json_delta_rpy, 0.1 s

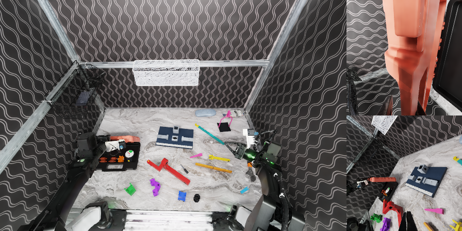R 300 -286 221, 62 77 -16, 45 -52 -72, 0. L 341 334 194, 85 3 -53, -53 -1 -85, 26. Camera -82 -44 870, 66 4 -75, 3 -100 -3

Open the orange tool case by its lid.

{"left": {"position": {"x": 0.4, "y": -0.2, "z": 0.3}, "rotation": {"roll": 0.0, "pitch": -0.2, "yaw": -0.1}}}
